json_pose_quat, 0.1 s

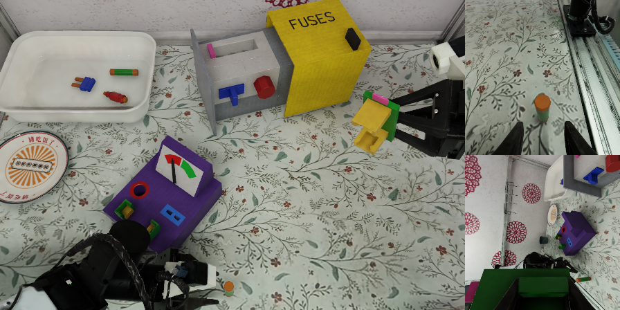R 284 -205 323, 29 91 -28, 13 -33 -94, 40. L 115 42 65, 0 -87 -49, -100 1 0, 40. Camera 15 5 708, 49 -1 -87, -1 -100 0
{"right": {"position": [0.284, -0.205, 0.323], "rotation": [0.578, -0.800, 0.033, -0.156], "gripper": 0.040}, "left": {"position": [0.115, 0.042, 0.065], "rotation": [0.356, 0.608, -0.614, 0.355], "gripper": 0.040}}

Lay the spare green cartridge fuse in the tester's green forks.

{"right": {"gripper": 0.000}, "left": {"position": [0.117, 0.033, 0.058], "rotation": [0.353, 0.608, -0.615, 0.357]}}
